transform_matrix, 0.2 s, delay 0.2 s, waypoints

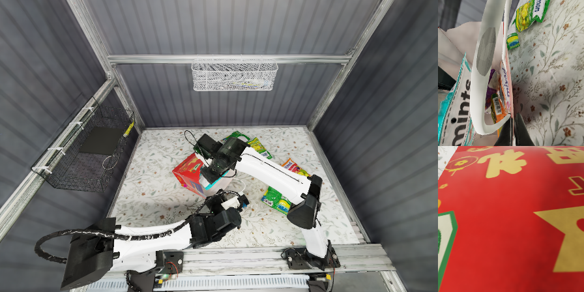R 284 85 201, 25 24 -94, 68 -73 0, 48. L 223 49 155, 91 -16 -38, -42 -41 -81, 2. Camera -51 62 797, 63 -1 -78, -3 -100 0
right matrix: 0.688 0.680 0.253 0.284 0.637 -0.733 0.237 0.085 0.347 -0.002 -0.938 0.201; gripper: 0.048
left matrix: 0.022 -0.415 0.909 0.223 -0.898 -0.408 -0.165 0.049 0.439 -0.813 -0.382 0.155; gripper: 0.002

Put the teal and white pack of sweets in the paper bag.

right matrix: 0.693 0.677 0.248 0.286 0.637 -0.736 0.230 0.087 0.338 -0.002 -0.941 0.194; gripper: 0.042
left matrix: 0.020 -0.419 0.908 0.221 -0.896 -0.409 -0.170 0.047 0.443 -0.811 -0.383 0.155; gripper: 0.000
